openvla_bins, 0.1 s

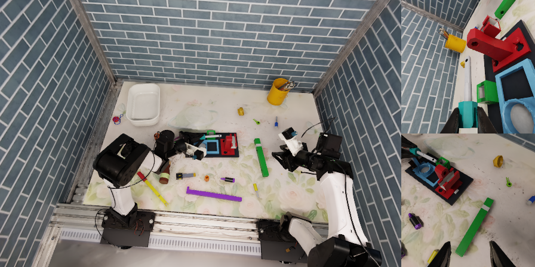R 305 71 813, -47 -16 86, 79 -51 34, 45. L -1 19 930, 82 -32 47, 3 85 53, 21. Camera 911, 2 -51 -86

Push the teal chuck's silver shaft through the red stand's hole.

128 128 128 128 128 128 125 129 129 129 127 128 129 30
